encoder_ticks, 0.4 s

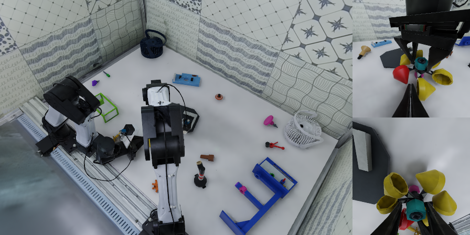R joints 48 115 86 -61 3 104, 255 -26 56, 1 -2 -100, -83 -56 0, 44. L joints -80 124 22 83 -61 -15, 202 15 40, 94 -28 -20, -29 -96 0, 0. Camera -112 -423 856, 46 40 -79, 66 -75 0
2593,3358,3025,1355,2077,3235,44,1133,3455,2294,2997,1350,1874,0

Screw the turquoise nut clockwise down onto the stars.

2594,3359,3036,1339,2083,3236,45,1133,3455,2294,2997,1350,1874,0
